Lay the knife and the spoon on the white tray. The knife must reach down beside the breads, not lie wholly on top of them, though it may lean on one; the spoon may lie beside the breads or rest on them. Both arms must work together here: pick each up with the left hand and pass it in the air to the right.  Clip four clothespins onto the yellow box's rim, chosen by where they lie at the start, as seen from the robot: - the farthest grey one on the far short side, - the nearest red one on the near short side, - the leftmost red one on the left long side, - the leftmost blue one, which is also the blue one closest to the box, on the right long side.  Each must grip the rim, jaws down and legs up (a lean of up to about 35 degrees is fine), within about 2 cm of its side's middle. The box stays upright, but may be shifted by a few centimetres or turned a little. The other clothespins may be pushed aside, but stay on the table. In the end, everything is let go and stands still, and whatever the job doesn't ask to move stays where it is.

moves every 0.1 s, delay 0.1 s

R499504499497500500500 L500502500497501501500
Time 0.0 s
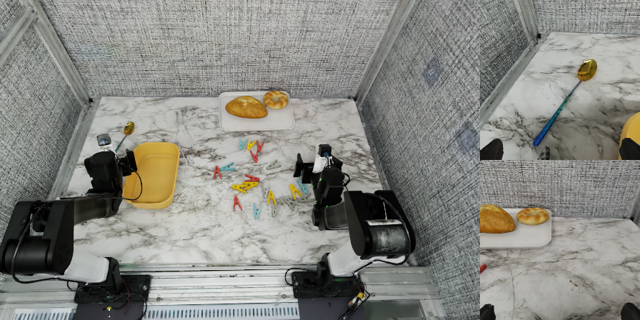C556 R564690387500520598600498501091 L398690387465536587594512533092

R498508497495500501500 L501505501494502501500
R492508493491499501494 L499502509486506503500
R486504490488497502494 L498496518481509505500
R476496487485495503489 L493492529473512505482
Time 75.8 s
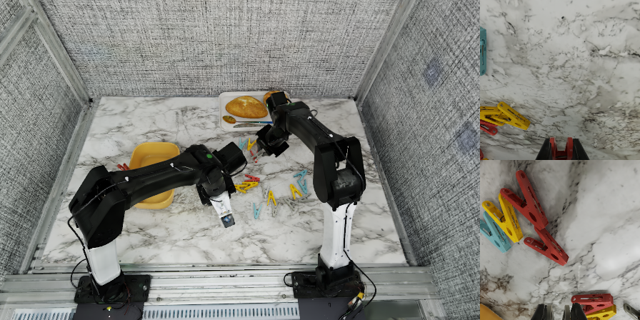C556 R520698396468593516568535436015 L487696350514598511409517462015

R436441518539466515490 L459446489485486471490
R433444517540465514490 L457453488484484471490
R432443516542465515490 L456456488484482469490
R431444515543465515490 L454463487484478468490
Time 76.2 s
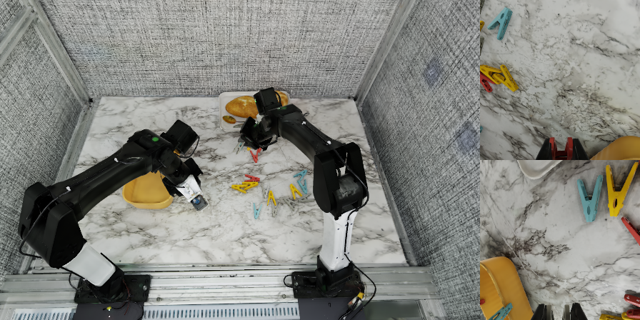C556 R502688399449581528577558474015 L470683349537593502426531441015

R430446514544465515490 L453468487483475466490
R428450514545464515490 L453475489483470465490
R427458513546464514490 L453480492484467464490
R426470513546465514490 L458490493484466467490
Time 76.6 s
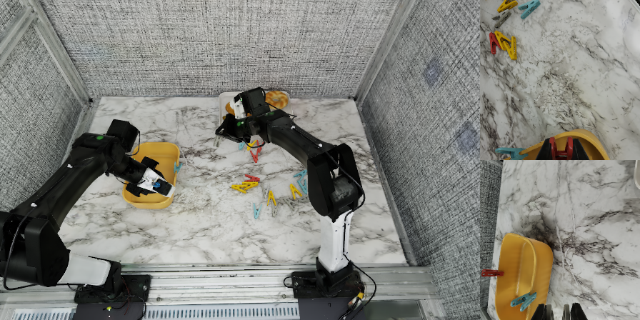C556 R485679400432566533572567515015 L452679348558581502456534417015

R425473513547466514490 L463497495484467469490
R424468513550467516490 L475502496486475475490
R424462512553467518490 L482504499488480480490
R426460510555469520490 L492501500493488486490
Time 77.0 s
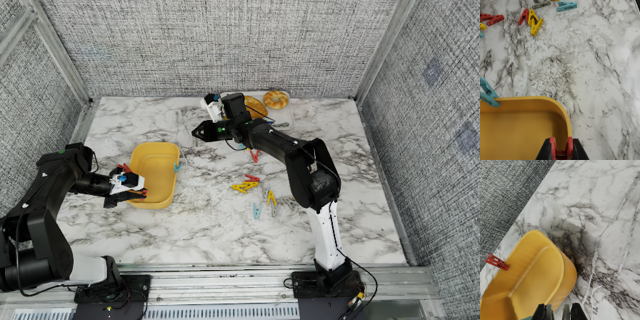C556 R462682403415546526551559563015 L434683346576563515504518402015

R429463507555470520490 L497497500497493491490
R436474504550475519490 L500491501501496494490
R442483502545478518490 L501490502502498496490
R455490499535484515490 L502490501502498496490
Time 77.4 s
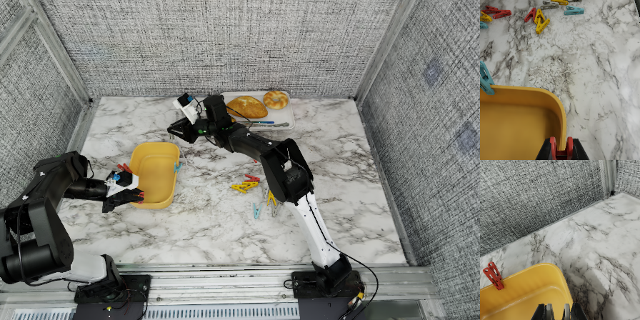C556 R442682406404524516523530593015 L433686346580558516512511401015

R466493499528488513490 L502491501502499497490
R479488497519492510490 L502490501502499497490
R486482498515495509490 L502490501502499497490
R491477497511496507490 L501491501502499497490
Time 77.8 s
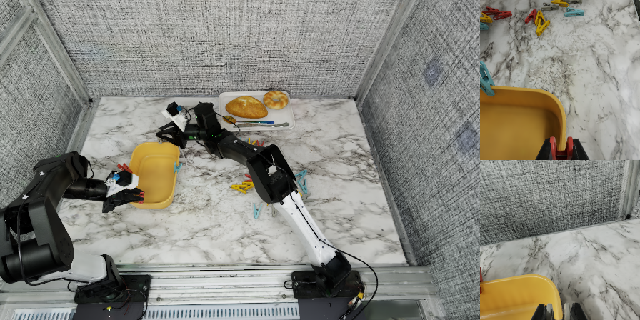C556 R433688407402515509511514598015 L433686346580558516512510401015

R492475497510497507490 L500492501503499498490
R493478496509497506490 L500494501
R493482496507497505490 L500495501
R493483496507498505490 L500497501
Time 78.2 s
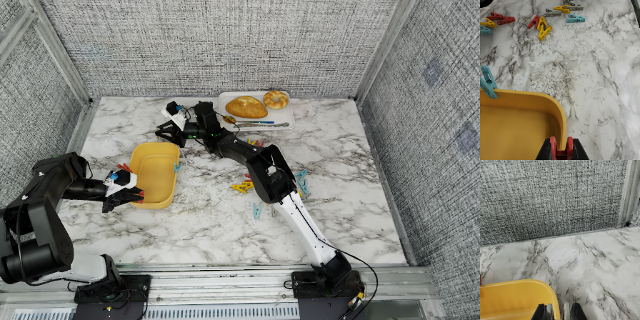C556 R432686407401513509510510599015 L433684346582555518514511402015

R494483496506498505490
R495486496505498505490
R496490497504498503490
R498494499502499502490
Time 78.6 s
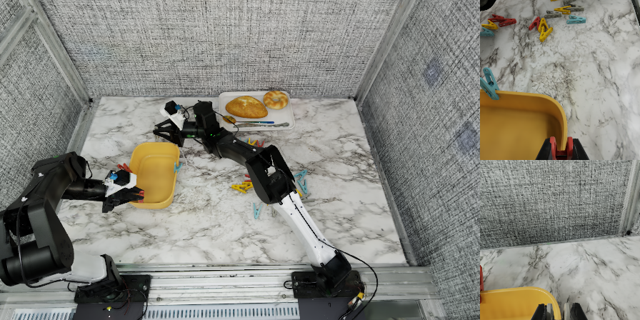C556 R431683406401510508508507599015 L433683346582555518514512402015

hold
R500502500
R501504501
R501504501
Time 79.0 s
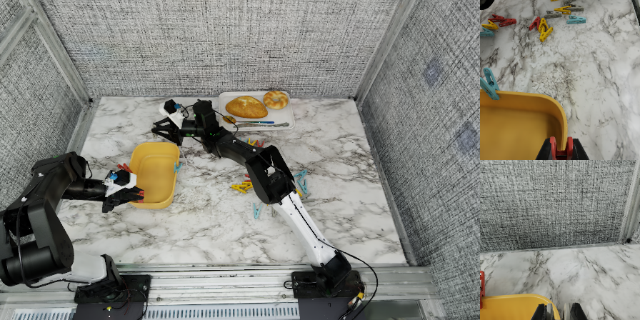C556 R430681406400507507507504600015 L433683346582555518514512402015

R501504500
R501503501
R501503500
R501503500
R501502500
R501502500
R501502500
R501502500
R500502500
hold
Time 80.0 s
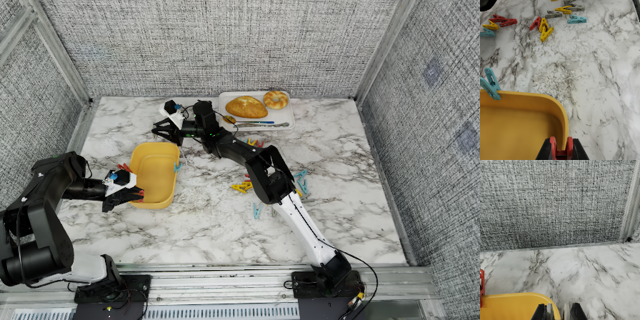C556 R431681406401508507507504600015 L433683346582555518514512402015

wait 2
R500505502 L500504501
R500510502 L500507503501500501490
R500512503 L500511502
R500514503 L500515501
R500510503 L501516498497500500490
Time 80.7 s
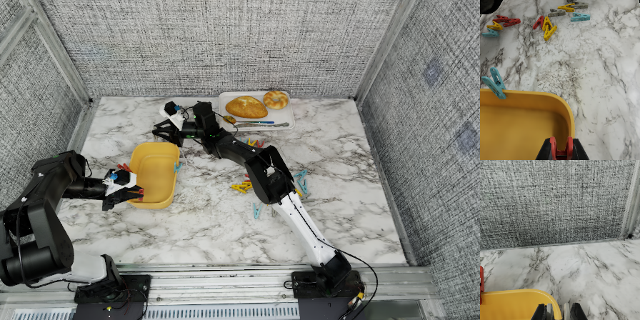C556 R430684406401509507507506600015 L433684348581555521514516402015

R500503503 L502515495495500499490
R500497502502500502490 L502513495494499499490
R500495502503500502490 L502512494494499499490
R500495502503500502490 L502511494493499499490
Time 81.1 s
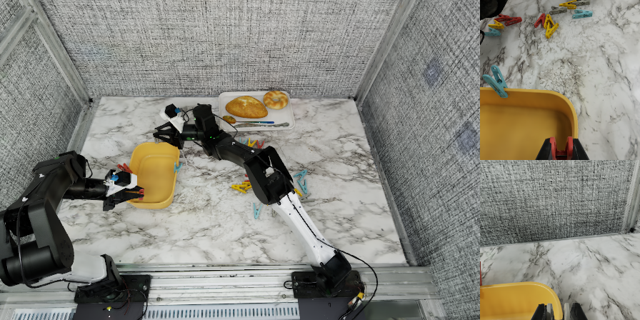C556 R430687406401510506507507599015 L432685348580555522514518403015

R500496502503500502490 L502510494494499499490
R500496502503500502490 L502510494494500499490
R500497502 L501509495494500499490
R500497501 L501506497496500499490
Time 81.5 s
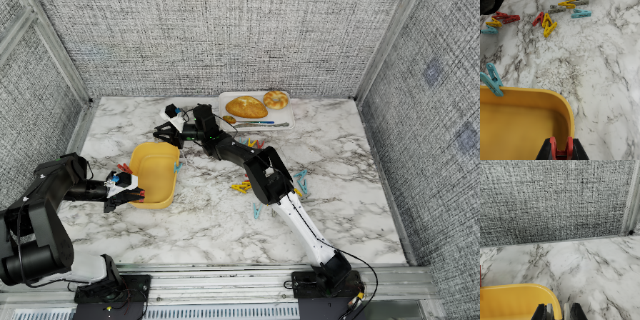C556 R430686406401509506507506600015 L433686347581555521514515402015

R500497501 L501504498
R500495501 L500502498
R500496500
R500498500
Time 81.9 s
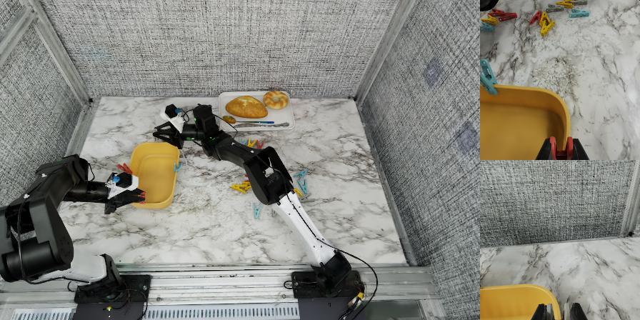C556 R430686406401508507507505600015 L433688347581555519515513402015

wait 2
R500502501 L500502500499500500490
R500503502499500499490 L500504500497500499490
R499506502 L500507500496500499490
R499508501 L500508500495500498490
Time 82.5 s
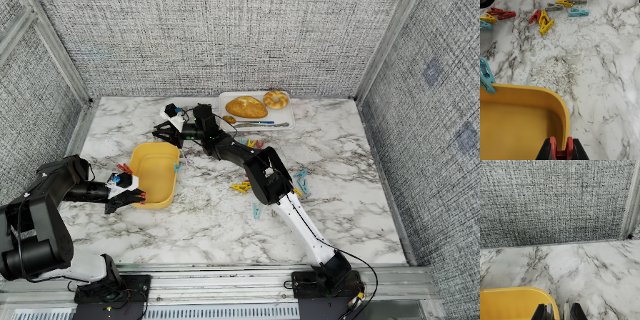C556 R430685406400507506507504600015 L433689347582555518515511402015

R500511501497500498490 L500508500495500498490
R500511500497500498490 L500506500496500499490
R500511500497500498490 L500506500496500499490
R500511500497500498490 L500506501496500499490
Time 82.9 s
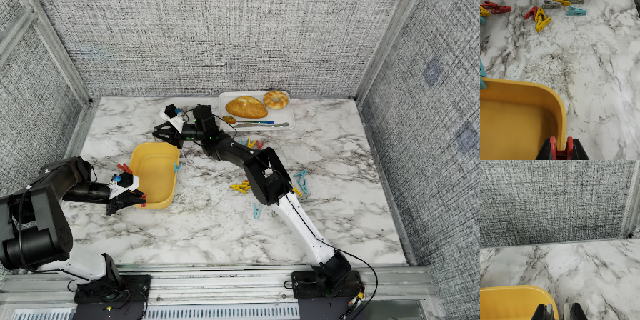C556 R430687407400507506507504600015 L433691346583554515515505401015

R501512500497500498490 L501508501495500498490
R501511500497500498490 L501507501496500498490
R500512499497500498490 L500503501
R500514500497500497490
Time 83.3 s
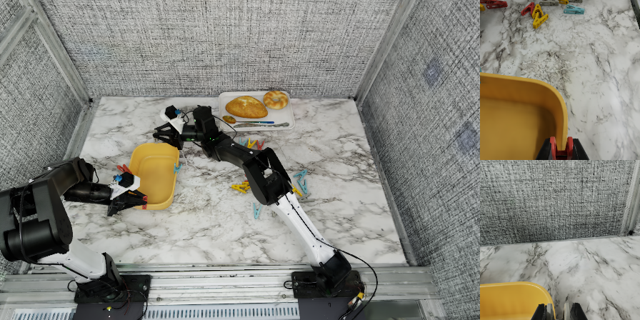C556 R430688407401508506507505600015 L433694346584553512515500401015

R500515500497500497490
R501513500497500498490
R501513500497500497490
R501513500497501497490
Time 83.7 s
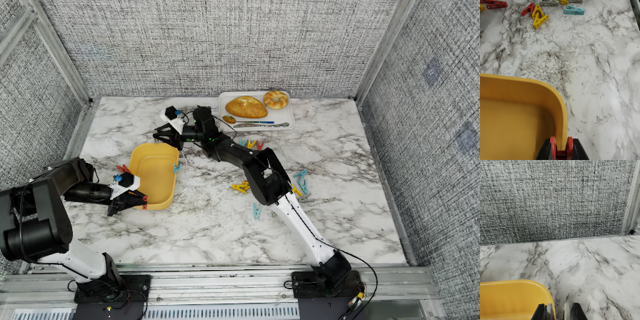C556 R430689407400508506506505600015 L433694346584553512515499401015

R501513500497501497490
R501513500497501497490
R501513500497501497490
R501513500497501497490
R501512500497501497490
R501512500497500498490
R501512500497500498490
R501512499497500498490
R501511499497500498490
R501509500497501498490
hold
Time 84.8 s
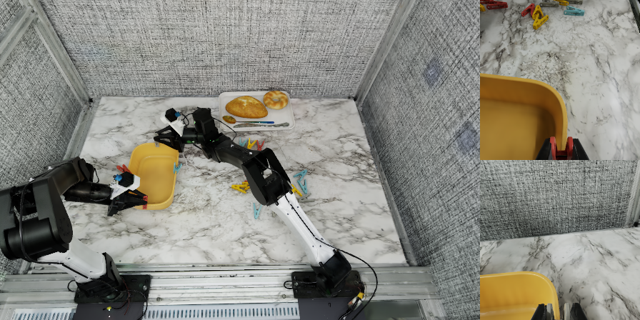C556 R430692406401511505506508599015 L433694346584553512515499401015

R500495501
R500495502
R500495502
R500495502
R500495502
R500495501
R500495501
R500496501
R500496501
R500495501
R500496501
R500496501501500501536 L501500500500500500536
R500496501501500501536 L501500500500500500536
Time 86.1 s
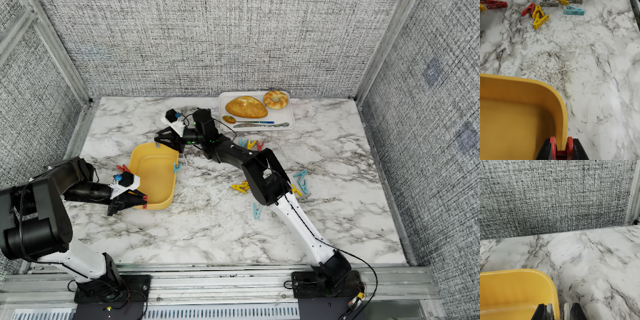C556 R430693406401511506507508599019 L433694347584553512515499401019

R500495500501500501526 L501500500500500500527
R499493497501498501500
R499493496502497502500
R499492497502497502500
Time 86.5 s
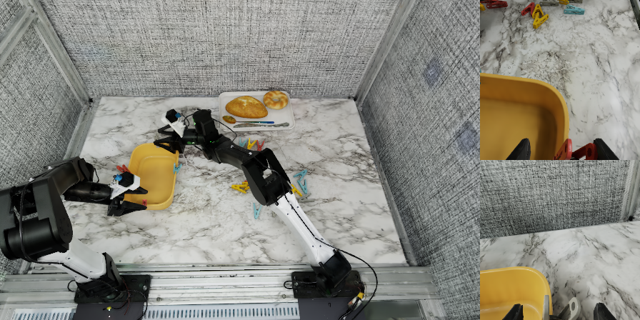C556 R430694407401512508509509599050 L433694347584553512515499401049

R499491497502497502500
R500490497502497501500 L500497499499500500500
R500489497 L500494497498500499500
R505482497501499499500 L497483496
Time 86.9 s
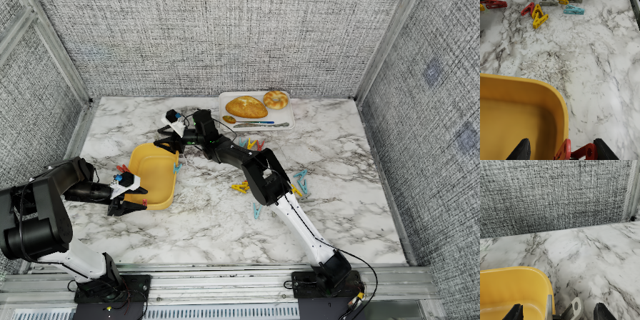C556 R430694407401512507508509599050 L433694347584553512515499401049

R511475497500499497500 L495472496
R526468489499500491500 L486461497507495503500
R539459484500501486500 L478455495516490506500
R555457475502500480500 L467459489524480512500
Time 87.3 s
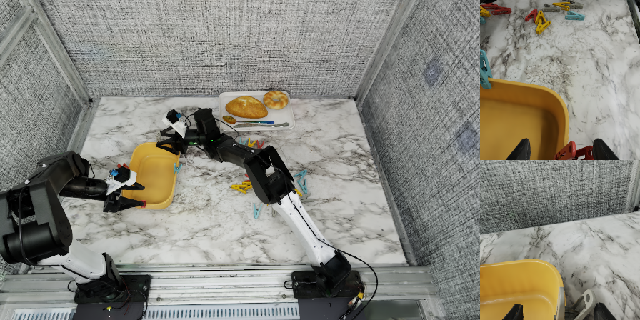C556 R434694404402520506509514599050 L431687347583554516517503401049

R563458469504499477500 L461467486528474515500
R568470464504498475500 L461481483526471516500
R570485461503497474500 L462490485523471516500
R566496463501496475500 L469495490517476513500
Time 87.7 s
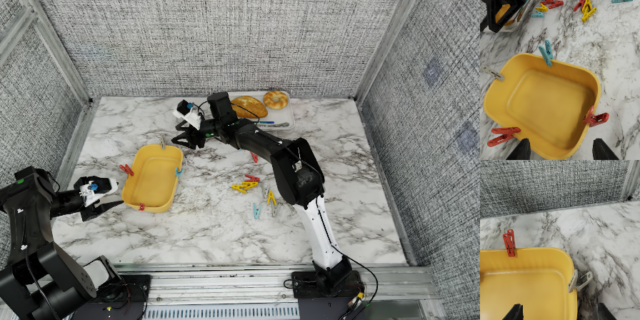C556 R452677396407537507511507599050 L418675342562556555540538416049

R562500465500495477500 L475497493513481511500
R550500471500496482500 L484499497508488506500
R541499476500496486500 L490501498504492503500
R526499483500497491500 L495502500502496501500
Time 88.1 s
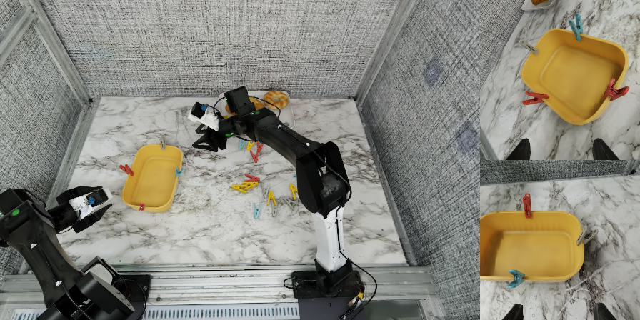C556 R469673388415553506509502600050 L411673339543554573549554431049

R516499489500498494500 L497502501
R510500492500499496500 L497503501
R508499494 L498503500
R507497495 L498503500
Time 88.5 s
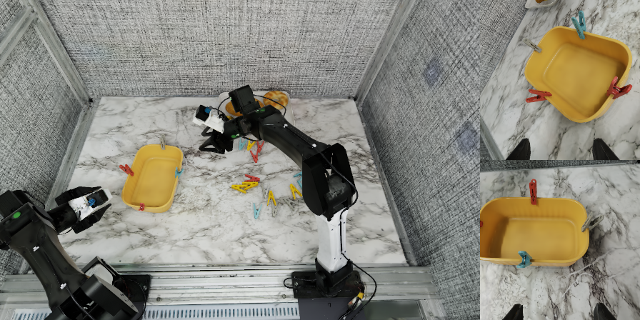C556 R473673386418557505507502600050 L411673339541553574549555433049

R506496495 L498502500
R506495496
R505495496
R504495497
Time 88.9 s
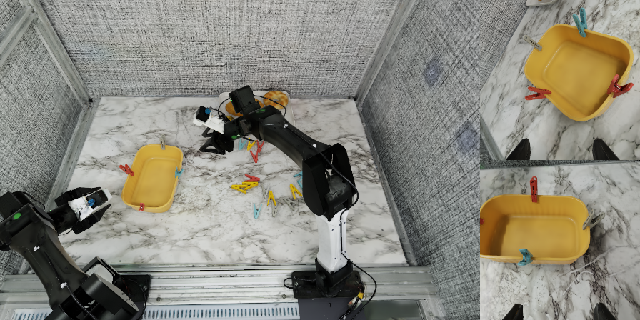C556 R474673386419558505507502600050 L410674339540553574550555433049

R503498498
R502501499
R501503500
R500502500
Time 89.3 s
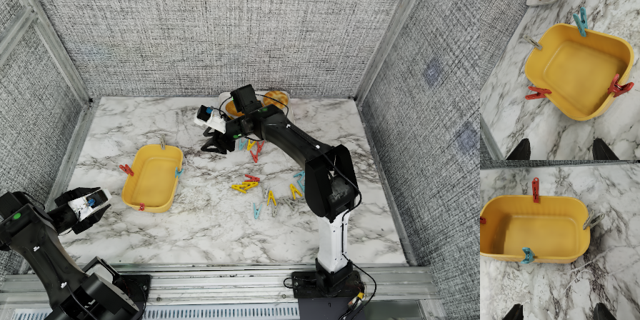C556 R475672385419558505507501600050 L410674339540553574550555433049

hold
hold
hold
hold
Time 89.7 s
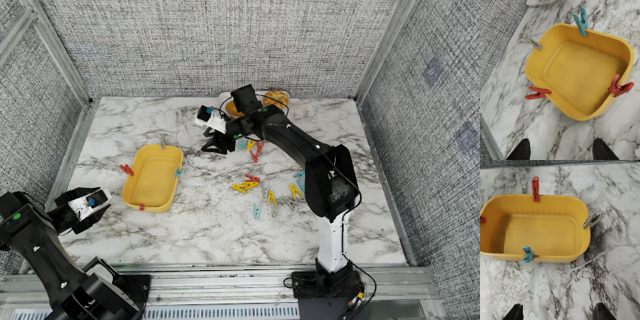C556 R475672385419558505507501600050 L410674339540553574550555433049

hold
hold
hold
hold
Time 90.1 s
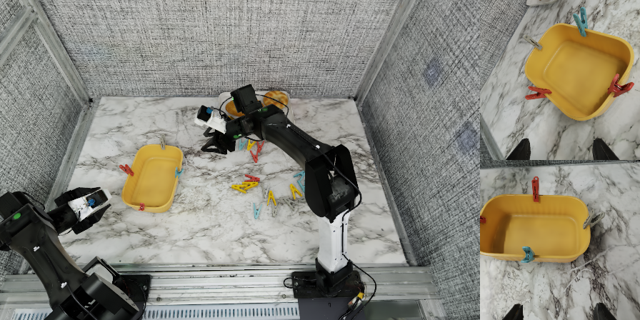C556 R475672385419558505507501600050 L410674339540553574550555433050

hold
hold
hold
hold
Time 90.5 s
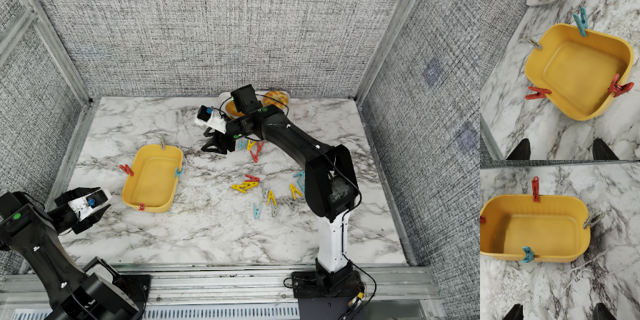C556 R475672385419558505507501600050 L410674339540553574550555433050

done
